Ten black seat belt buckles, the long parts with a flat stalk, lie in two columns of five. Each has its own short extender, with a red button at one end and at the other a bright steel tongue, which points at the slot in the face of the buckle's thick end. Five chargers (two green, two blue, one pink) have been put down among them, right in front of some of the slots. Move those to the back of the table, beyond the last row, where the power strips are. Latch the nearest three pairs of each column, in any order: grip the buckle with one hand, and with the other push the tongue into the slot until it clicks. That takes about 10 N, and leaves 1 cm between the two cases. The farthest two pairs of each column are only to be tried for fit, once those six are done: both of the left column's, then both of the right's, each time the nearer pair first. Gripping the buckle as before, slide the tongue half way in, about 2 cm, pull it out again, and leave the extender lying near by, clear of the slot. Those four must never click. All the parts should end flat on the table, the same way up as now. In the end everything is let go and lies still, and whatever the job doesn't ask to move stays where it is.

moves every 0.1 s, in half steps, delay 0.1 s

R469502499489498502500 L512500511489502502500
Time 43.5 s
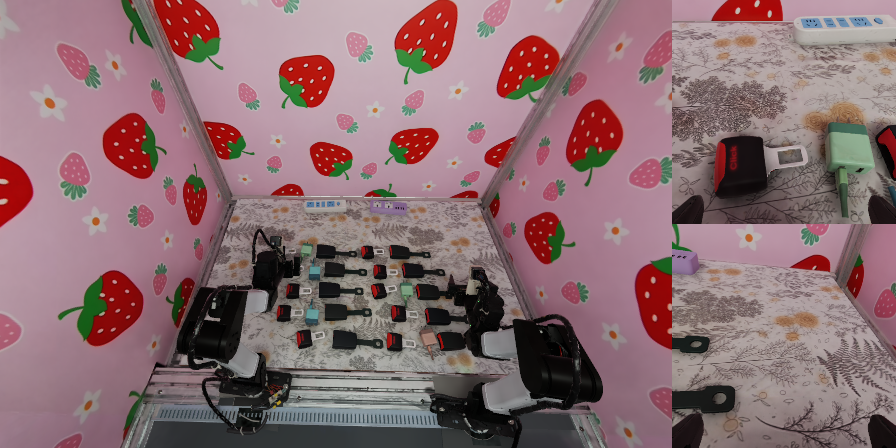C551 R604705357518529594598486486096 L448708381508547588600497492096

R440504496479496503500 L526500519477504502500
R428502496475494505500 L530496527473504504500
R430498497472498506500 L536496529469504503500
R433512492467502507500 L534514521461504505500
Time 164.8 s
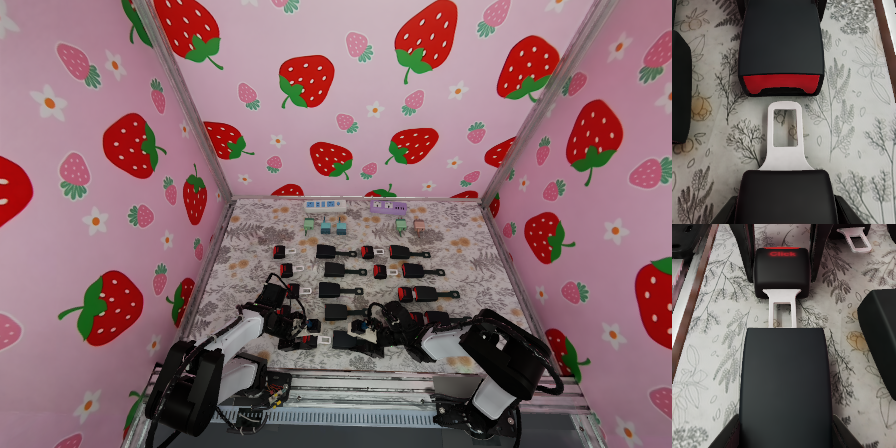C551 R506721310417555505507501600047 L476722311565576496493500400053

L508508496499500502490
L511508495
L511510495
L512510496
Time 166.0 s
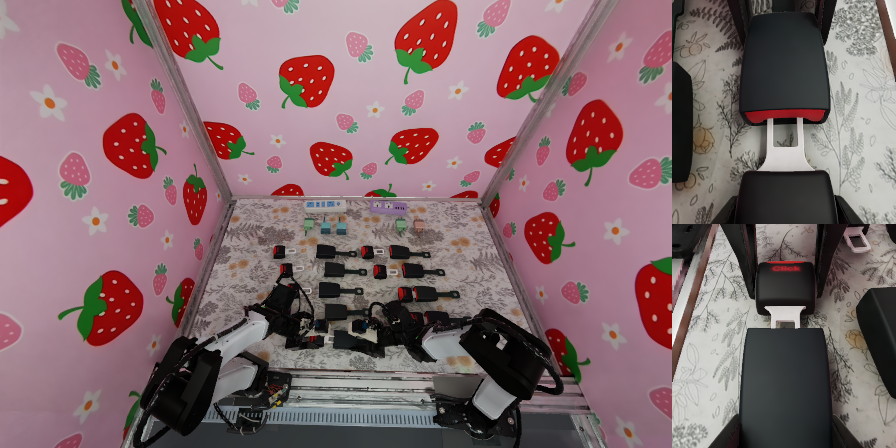C551 R506721310416555505507501600047 L481722312565576497492503400053

L512504493494498494490
L509502494496498492490
L509502494496498492490
L509502494497500493490
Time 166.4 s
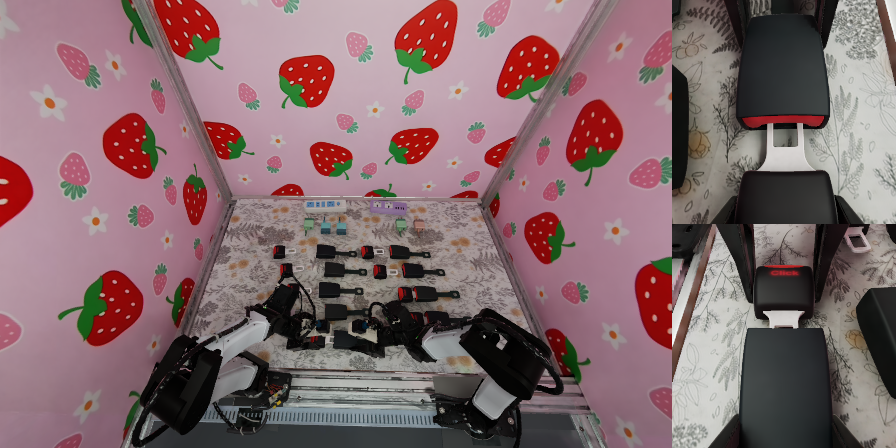C551 R506721310416555505507501600047 L482723312565576496492502400053

L509502494497500493490
L507502493497500493490
L506502494496500495490
L504502493496500495490
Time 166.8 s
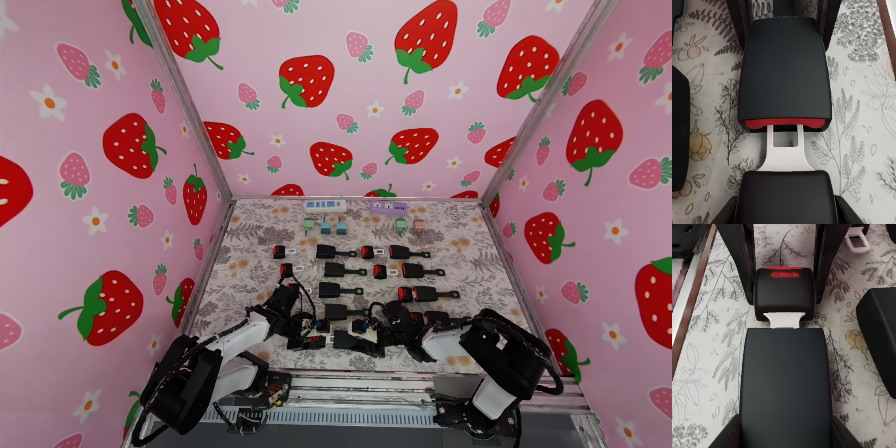C551 R506721310416555505507501600047 L483723312566575497493502400053

L504502493
R496502495 L517496492497504491490
R494504491498498499490 L528490490497506486490
R493506488 L537484488499510483490
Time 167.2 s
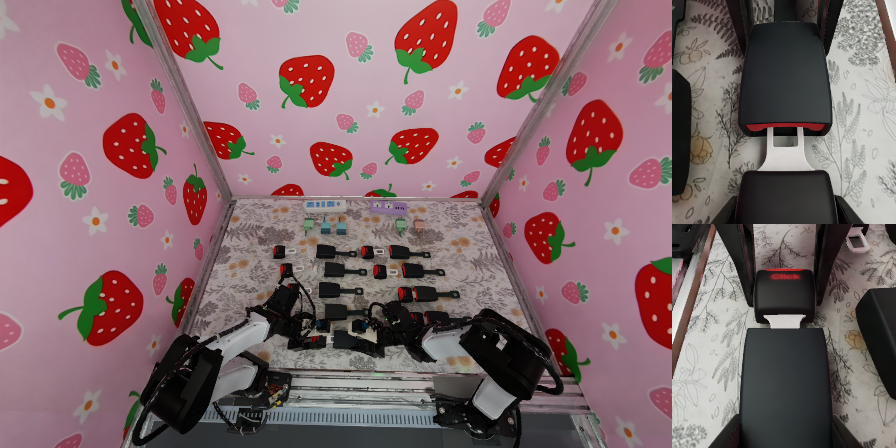C551 R506721310417555506507500600047 L484723312567574497493502400053

R492508487497496498490 L544478488499512480490
R493510488497496498490 L547472491501512477490
R494510487495496497490 L552468491501514474490
R494510487497494498490 L552468491501514474490
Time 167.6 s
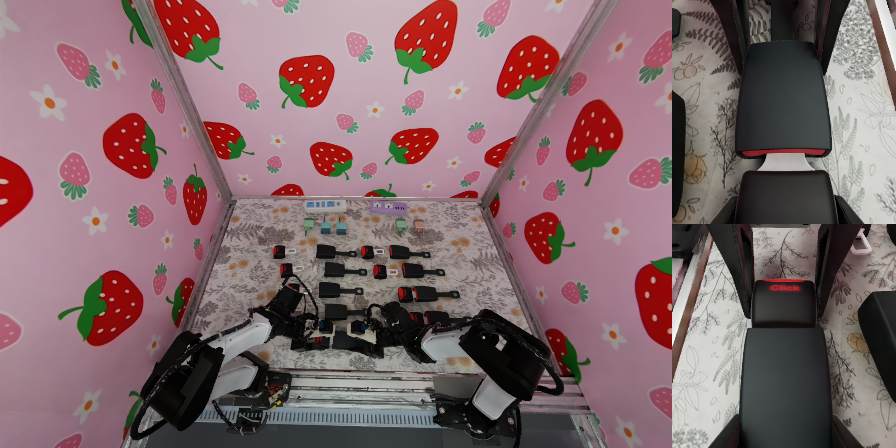C551 R506721310417555506507500600047 L486722311568573496492502400053

R493510486497494498490 L549466492503514473490
R501516488494496494490 L532476495502510482490
R507522490493498493490 L519486496501506488490
R513526492492500490490 L508498496498504496490
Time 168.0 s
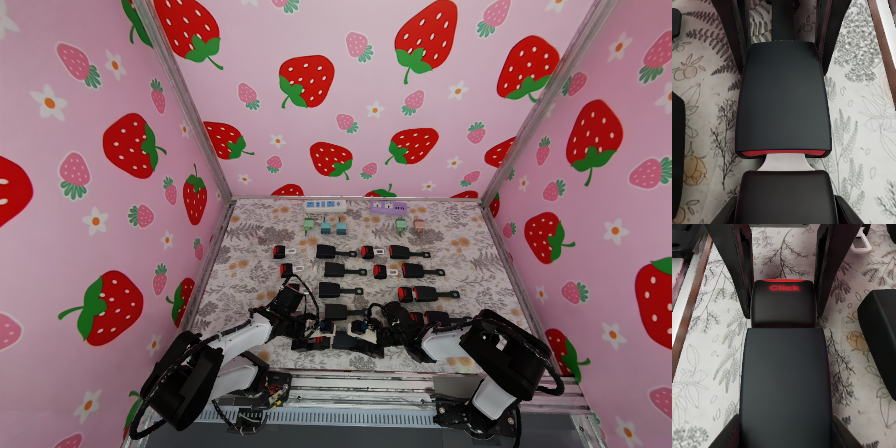C551 R506721310417555506507500600047 L486722311568573496492501400053

R514526490492500490490 L506498494
R517528489491502489490 L499504494497502501490
R519530489489502488490 L493508496498500503490
R521534490489502488490 L489512495496498507490
R524536489487502487490 L483516493496496509490
R527536489488504485490 L477520494494496513490
R528538487487504484490 L474524495494494516490
R531540487487504484490 L469528492493492517490
R532542488487504484490 L469528492492494519490
R531542487487504484490 L469528492492494519490
R531540487487504484490 L469528492492494519490
R531540487487504484490 L469528492493494517490
R531542487487504484490 L471528493493494517490
R529540486487504484490 L469528492492494519490
R531542487487504484490 L469528492494494520490
R531542487487504484490 L471528493494494520490
R531542487487504484490 L469528492494494520490
R529540486487504484490 L469528492494492520490
R528538487487504484490 L469528492494494520490
R513516492493502493527 L487510494496496509526
R499494494500500500527 L503494495500500500526
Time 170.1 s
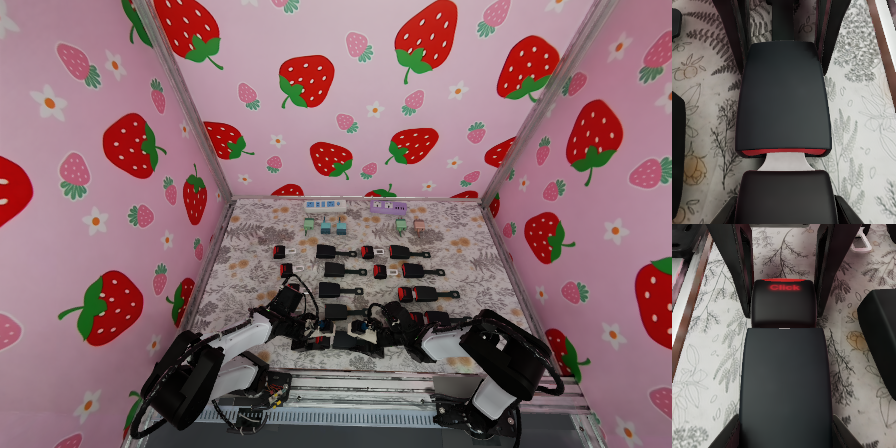C551 R506721310417556506508501600051 L486722311569573495492501400056

R504448501501500503518 L486456500500500500518
R505398511503498507500 L466418504
R496388531503496507500 L442414519501496503500
R478392550507492512500 L425432519498496506500
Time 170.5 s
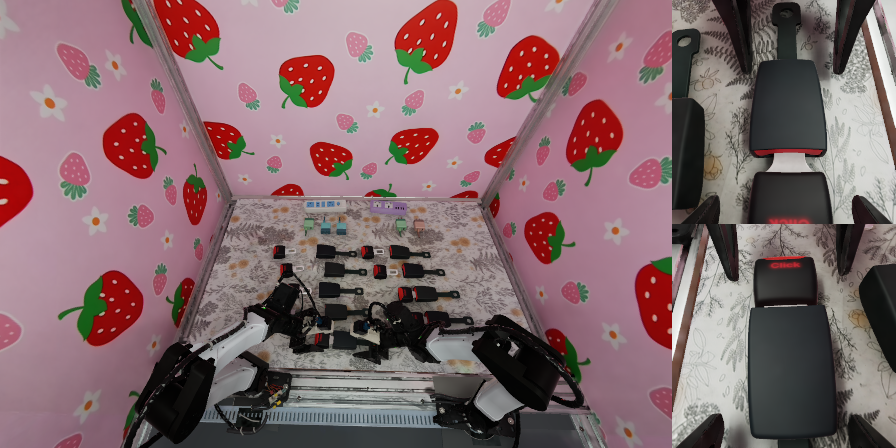C551 R510718310420560507510503599072 L485714314571570499495504400077

R469424549503486509500 L416468504489500509500
R472456539497482508500 L415488498487506508500
R467470538497482508500 L417494505489508505500
R464470543501482510500 L417496512493508503500
